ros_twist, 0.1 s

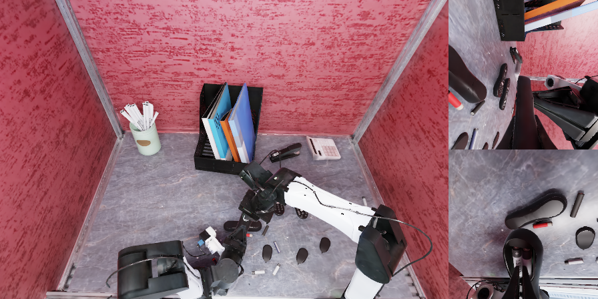R 254 -12 135, 4 28 -96, -48 -84 -27, 2. L 211 9 123, 90 -42 -11, 10 -4 99, 20. Camera -111 81 910, 65 -1 -76, -1 -100 1

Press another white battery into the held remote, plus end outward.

right_twist: {linear: {x: 0.000, y: 0.000, z: 0.000}, angular: {x: 0.00, y: 0.00, z: -0.02}}
right_gripper: {position: 0.002}
left_twist: {linear: {x: 0.000, y: 0.000, z: 0.000}, angular: {x: 0.00, y: 0.00, z: 0.00}}
left_gripper: {position: 0.000}
